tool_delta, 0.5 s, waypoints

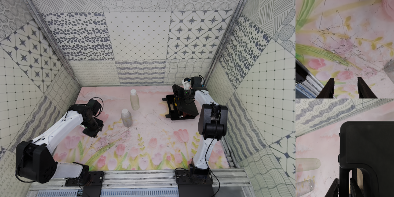R 198 730 634, -51 67 54, 82 57 6, 16. L -311 747 345, 1 100 1, 42 -1 91, 36. Camera 879, -1 77 63, 100 1 0

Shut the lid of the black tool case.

R464553528472493456484 L500500500500500500501
